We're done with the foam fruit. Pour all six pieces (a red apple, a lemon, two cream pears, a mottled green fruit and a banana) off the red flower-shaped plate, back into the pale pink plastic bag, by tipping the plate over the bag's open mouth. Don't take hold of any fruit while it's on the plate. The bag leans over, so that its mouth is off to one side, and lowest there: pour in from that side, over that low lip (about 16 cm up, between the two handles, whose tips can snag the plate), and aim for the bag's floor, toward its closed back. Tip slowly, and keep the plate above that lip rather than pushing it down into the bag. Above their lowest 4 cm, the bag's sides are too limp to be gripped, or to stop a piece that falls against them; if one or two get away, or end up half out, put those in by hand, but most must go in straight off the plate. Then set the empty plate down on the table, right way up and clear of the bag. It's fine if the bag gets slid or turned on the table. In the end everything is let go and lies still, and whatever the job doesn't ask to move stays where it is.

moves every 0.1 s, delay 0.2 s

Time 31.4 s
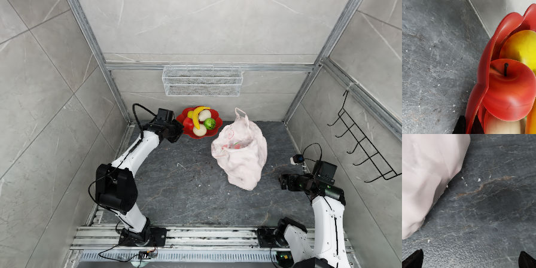C549 R602677337500580561600499502093 L473662393540567563554427543004

L499496499
L499496499
L499497499
L499499499
hold
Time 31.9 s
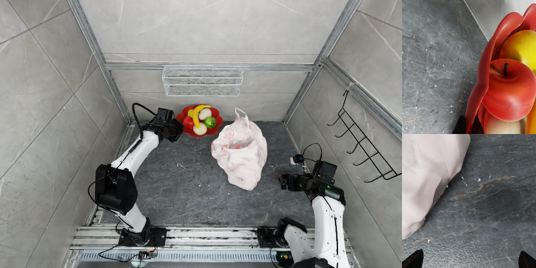C549 R602677337500580561600499502093 L473661393541565564554426541004

L499502500
L499502500
L499502500
L499502500
L499502500
L499502500
L500502500
L500502499
L500502499
L501502500
L503503500
L511502496500499502497
L518502492501499504497
L524500488503499507497
L523499487505498509497
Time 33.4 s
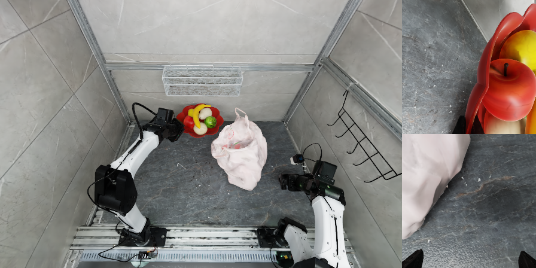C549 R602677337500580561600499502093 L476660392540565564555427540004

L516496489507497511497
L511496491508496513497
L503495496508495515497
L499495498508494516497
L496493500509495516497
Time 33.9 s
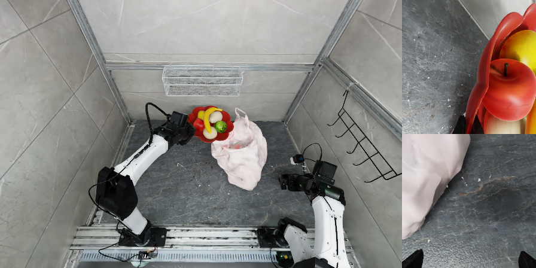C549 R602677337500580561600499502093 L487658387536565567564431533004

L495491501509495516497
L494488501509496515497
L494485502509496515497
L494483502509496514497
L494482502508496513497
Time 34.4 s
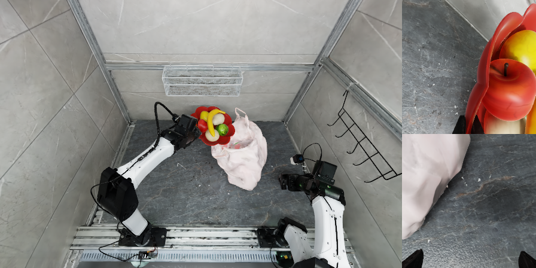C549 R602677337500580561600499502093 L489657385525564572574439528004

L494483502508496512497
L494485502507496512497
L494487501506495512497
L494488501506495512497
L495489502506495512497
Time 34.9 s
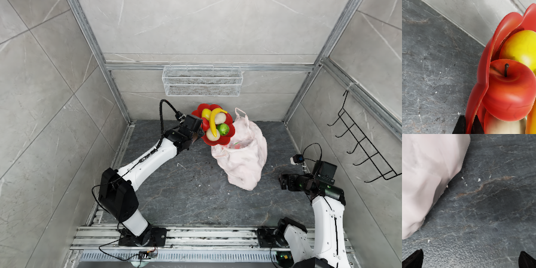C549 R602677337500580561600499502093 L491652385519560577580445523004

L495491502506495512497
L495492502505495512497
L495492502505495512497
L495493502505495512497
L496494502505495512497
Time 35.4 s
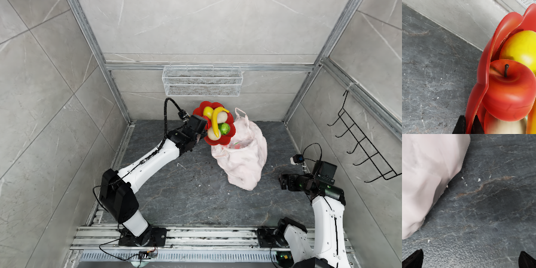C549 R602677337500580561600499502093 L492647384515557581585451519004

L496495502505495513497
L496495503505495513497
L497495503505495513497
L497497504504494513497
L497498504504494513497
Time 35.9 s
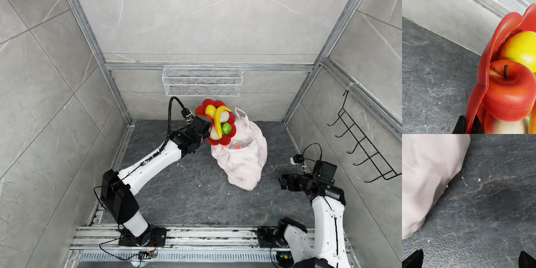C549 R602677337500580561600499502093 L494643383511553584589457515004

L497500503504494513497
L496500502504494513497
L497499502504494513497
L498498503504494513497
L498498503504494513497
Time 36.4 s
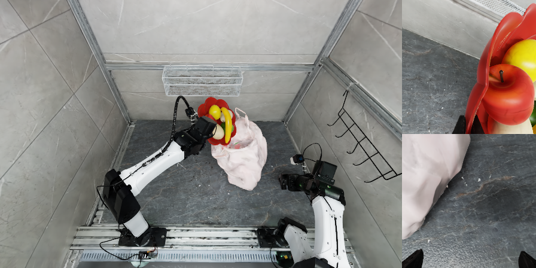C549 R602677337500580561600499502093 L496640382507549587592464513004

L498498502504494513497
L497499502504494513497
L497499502504493513497
L497499502504493513497
L498499502504493513497
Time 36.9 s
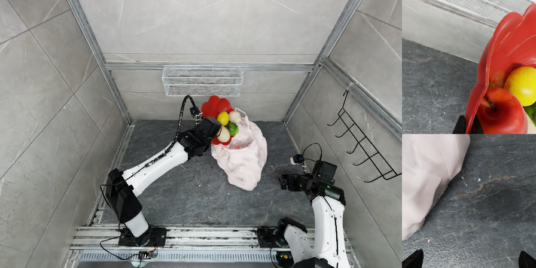C549 R602677337500580561600499502093 L499637381504545589595470511004

L498499501504494513497
L498500501504494513497
L498501501504494514497
L499500502504493514497
L500500502504493513497
